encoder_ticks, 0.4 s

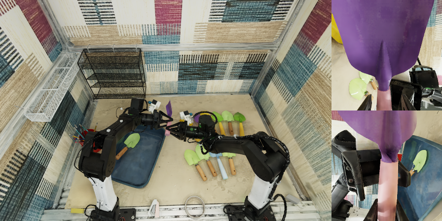R joints 32 105 51 46 -45 78, 344 44 176, 23 97 -10, 6 -12 -99, 23. L joints -15 107 75 -10 67 -40, 388 43 183, 5 -96 -27, -14 -28 95, 43. Camera -116 64 876, 64 -1 -77, -3 -100 -1
2409,3238,2631,2568,1540,2941,23,1875,3268,2896,1931,2805,1597,43

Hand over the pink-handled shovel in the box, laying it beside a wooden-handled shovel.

2359,3138,2568,2451,1503,2872,0,1925,3262,2945,1725,2827,1757,44
